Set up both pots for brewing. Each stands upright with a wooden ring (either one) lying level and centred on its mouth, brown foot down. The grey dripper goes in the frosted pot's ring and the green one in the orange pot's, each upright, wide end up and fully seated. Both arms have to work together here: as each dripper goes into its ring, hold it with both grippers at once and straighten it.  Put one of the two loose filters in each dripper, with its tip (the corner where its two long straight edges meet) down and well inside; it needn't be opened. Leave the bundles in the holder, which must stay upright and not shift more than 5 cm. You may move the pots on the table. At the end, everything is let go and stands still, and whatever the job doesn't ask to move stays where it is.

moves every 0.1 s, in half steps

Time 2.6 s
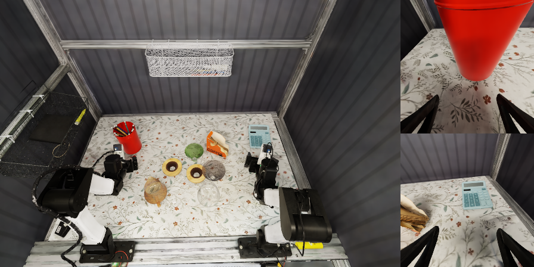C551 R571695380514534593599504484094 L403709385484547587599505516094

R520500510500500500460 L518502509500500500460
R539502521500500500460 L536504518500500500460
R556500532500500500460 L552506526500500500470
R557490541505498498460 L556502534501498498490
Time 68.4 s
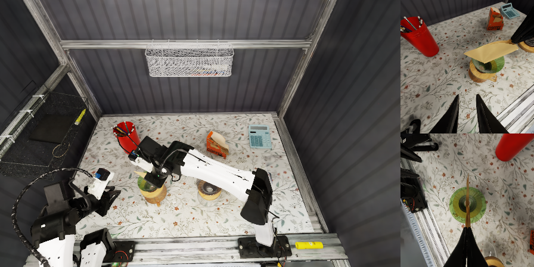C551 R456666336458588521539498592002 L423670325538563568587500451028

R501504498
R505502498
R506502496
R506502496500500500523
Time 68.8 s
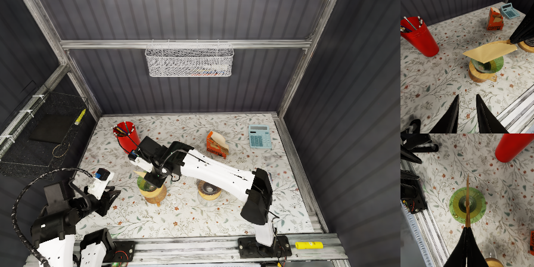C551 R456666336457588521539497592005 L423670325538563568587500451028

R506502496499500502523
R517482494499500502516
R522456491
R545448506504498508500
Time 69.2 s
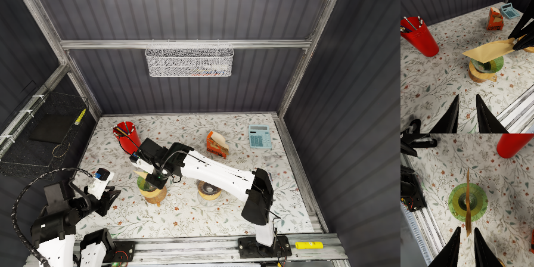C551 R458667335459589520540498592023 L423670325538563568587500451028

R567456521504498508500
R565470526502498507500
R560492533502494507500
R549510534502490507500
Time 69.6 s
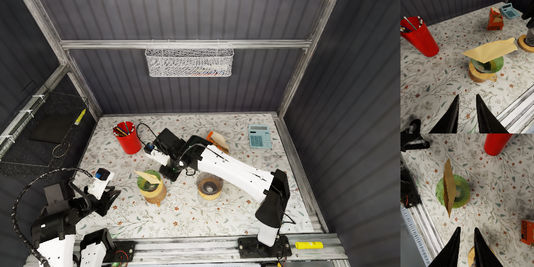C551 R470664341458588523543497590023 L423670325538563568587500451028

R555524536502488507500
R533508525504488508500
R531500531507488511500
R530500533508486514500
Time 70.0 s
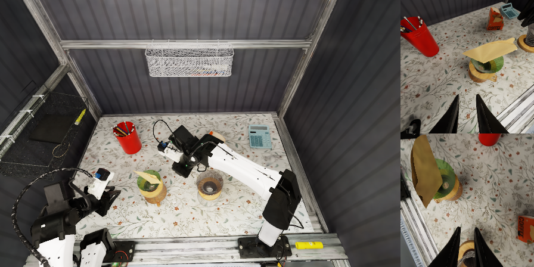C551 R479669347458588522542498591023 L423670325538563568587500451028

R544514536506486513500
R534506530505490510500
R531504531507488511494
R530508533506486513494
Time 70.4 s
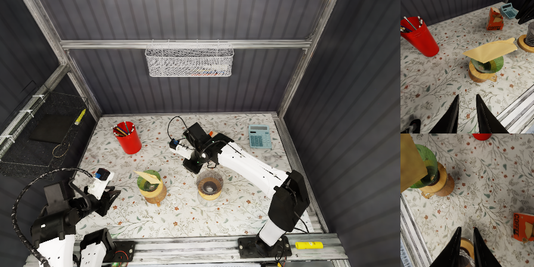C551 R487674353456587522542498591020 L423670325538563568587500451028

R542518535506486513500
R532508529505488510500
R530508528507486511500
R529508530508484514500
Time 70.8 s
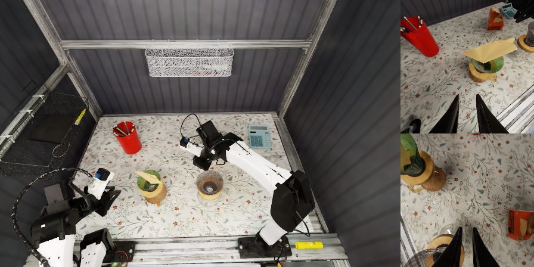C551 R496678359454586522541498591018 L423670325538563568587500451028

R542520535506486513500
R533512527505488510500
R530510528507486511500
R529516530507484511500
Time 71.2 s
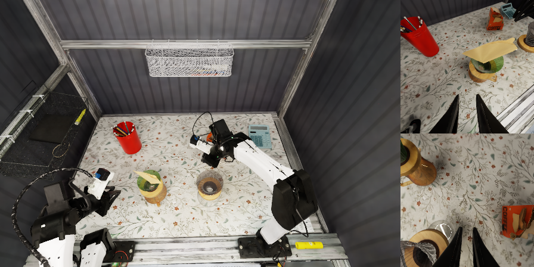C551 R504682365451584524541498591018 L423670325538563568587500451028

R542528535505486510500
R533524527502488507500
R531530526501486509500
R533536527499484508500
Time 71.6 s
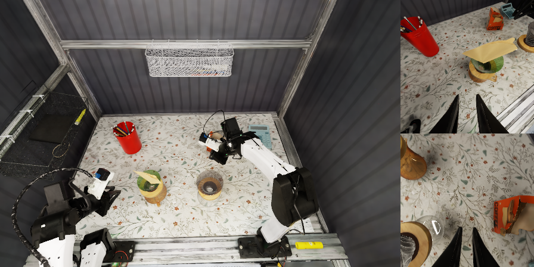C551 R513685371449583525540497592018 L423670325538563568587500451028

R544544531498484510500
R533536525499488508500
R530536522499486508500
R531536525501486509500
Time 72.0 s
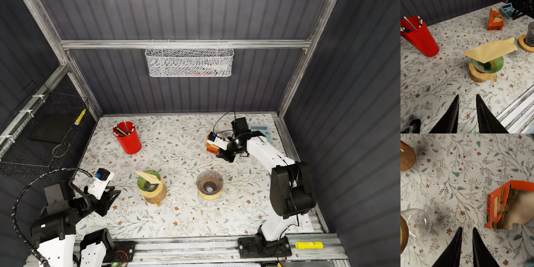C551 R521691377448582525539497592018 L423670325538563568587500451028

R542542531500486511500
R535534526498488510500
R533530525500488511500
R534526530502486511500
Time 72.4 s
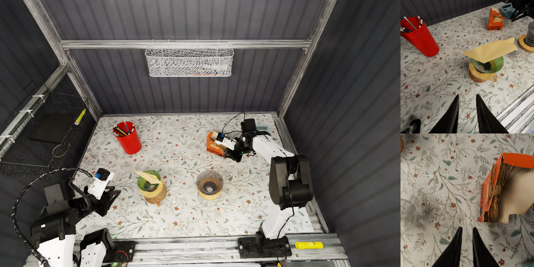C551 R530698381447581523538498592018 L423670325538563568587500451028

R534524534504486512500
R530520533505488510500
R522518526503488510500
R511514521503488510500
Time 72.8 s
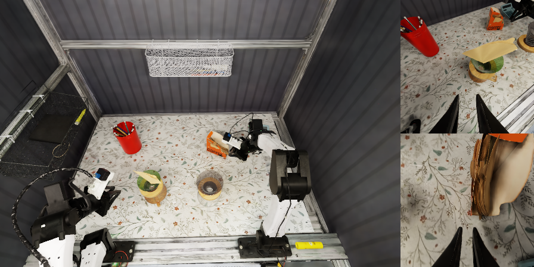C551 R538703386446580524537497593018 L423670325538563568587500451028

R506514519502488511500
R505514515500490511500
R503512514500492511500
R501508513500492511500
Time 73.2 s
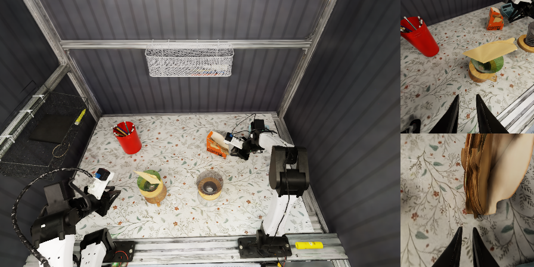C551 R540706388444580524535497594018 L423670325538563568587500451028

R498506510500492511500
R498506510498492510500
R501508509498494510500
R499506508498494510500
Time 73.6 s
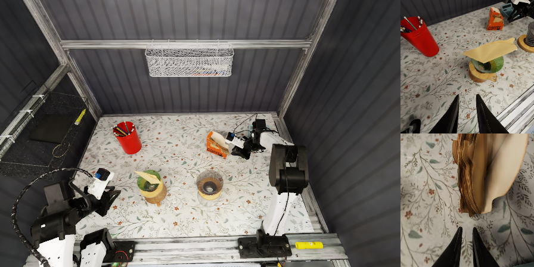C551 R542707390444579524535496594018 L423670325538563568587500451028

R495504502496494509500
R491500501496494509500
R487498500496494509500
R488500498496494509500
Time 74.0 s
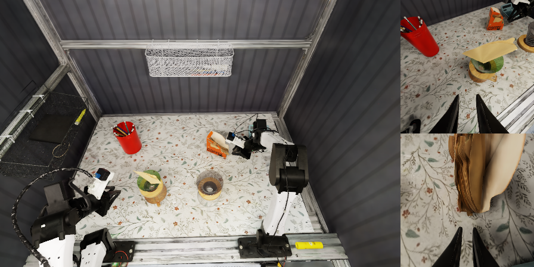C551 R543707391443579524534496594018 L423670325538563568587500451028

R489500496496494509500
R489502494495496509500
R492500493495498507500
R495500496
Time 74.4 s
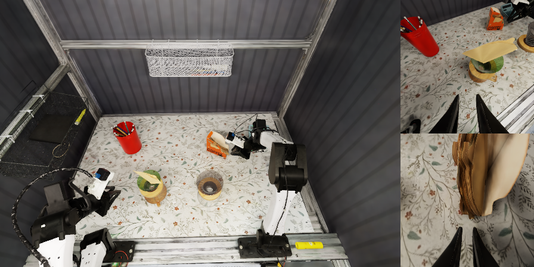C551 R541707391440577522532498595018 L423670325538563568587500451028

hold
hold
hold
hold
R493514506
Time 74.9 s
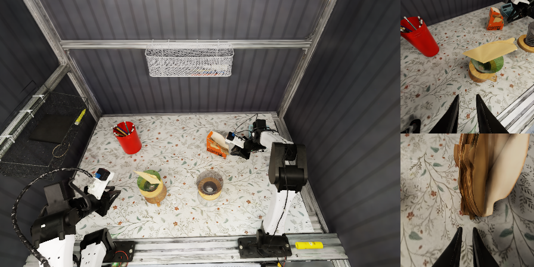C551 R541707391439576521532499595018 L423670325538563568587500451028

R485528511
R481532512
R482528513
R481518510
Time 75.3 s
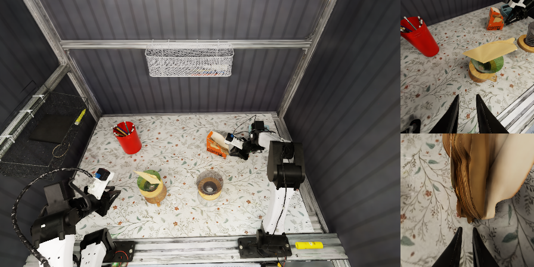C551 R540711392439576521533500595018 L423670325538563568587500451028

R485512507
R489512502
R492510499
R493510497
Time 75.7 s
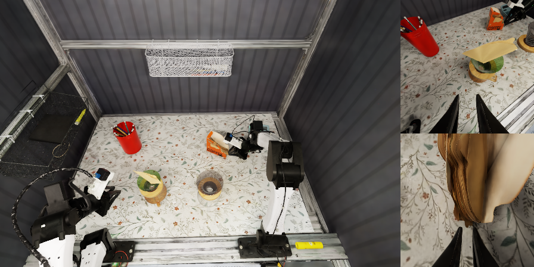C551 R539712393439576522533499595018 L423670325538563568587500451028

R495510496
R493510495
R496510494
R498510495499502497482
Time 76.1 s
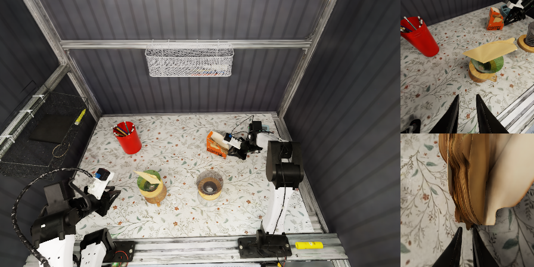C551 R538712393439576522533499595011 L423670325538563568587500451028

R501506496499502497482
R504504500
R503504497
R503502497
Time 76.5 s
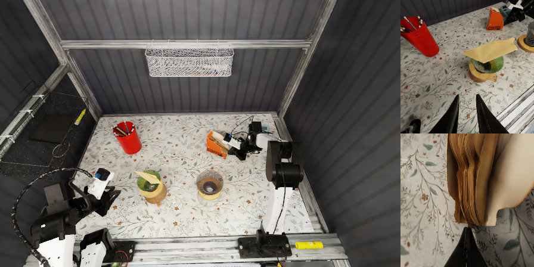C551 R538713393439576523533498594001 L423670325538563568587500451028

R503502497
R505494498
R506488496
R506470496
R505454498
R518424492
R530396488
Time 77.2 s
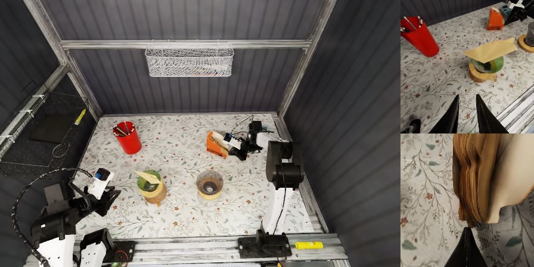C551 R538710391440578519533502594001 L423670325538563568587500451028

R544362485506500500500
R554340482510498502500
R552334468508498501500
R540336451504498500500
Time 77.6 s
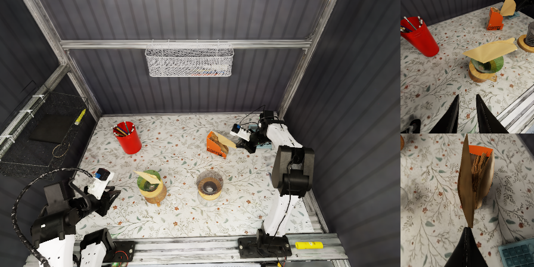C551 R547690390442578523536499593001 L423670325538563568587500451028

R517346427498496499500
R503350412496498499500
R487362397494500498500
R478370387493502495500
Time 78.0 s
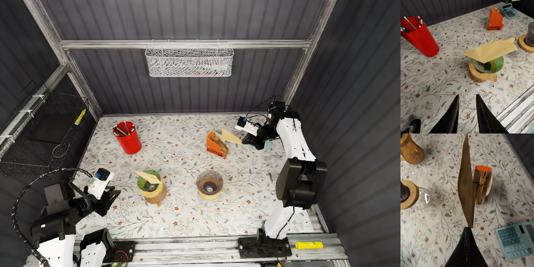C551 R548670379444580522536499593001 L423670325538563568587500451028

R470392393493502495500
R466412402493504495500
R468430409491506495500
R481450437493506497500
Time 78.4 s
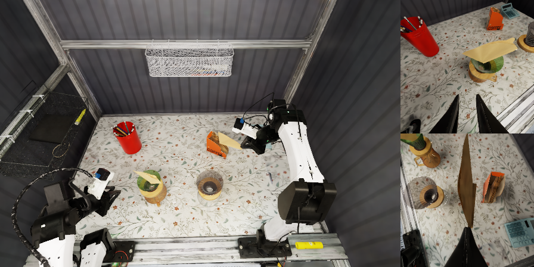C551 R543658364447583519536502593001 L423670325538563568587500451028

R477460436493508495500
R474464433496510494500
R464462420496510494500
R475468435497508497500
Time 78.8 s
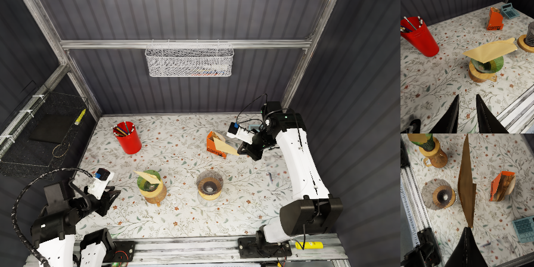C551 R538654354451585518538503592001 L423670325538563568587500451028

R477484436495510496500
R473500434492512493500
R463508422490510492500
R475496446498510495500
